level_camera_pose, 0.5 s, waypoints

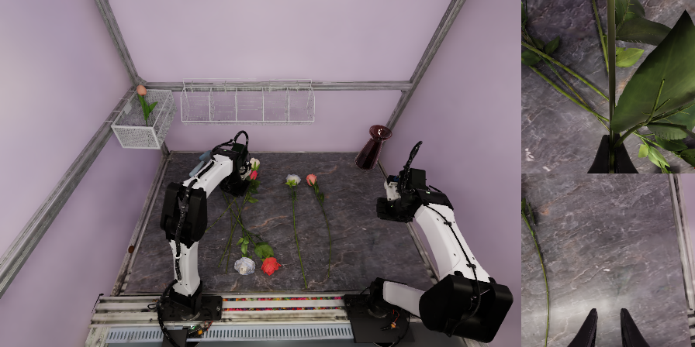R 442 692 420, 8 91 40, 99 -1 -17, 24. L -86 750 537, 6 99 12, 90 -1 -43, 4. Camera 866, 1 75 66, 100 -1 0
R610673355508591540599499483024 L478688384506599512590499457004

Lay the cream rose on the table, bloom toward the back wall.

L446690378500599514600500504000
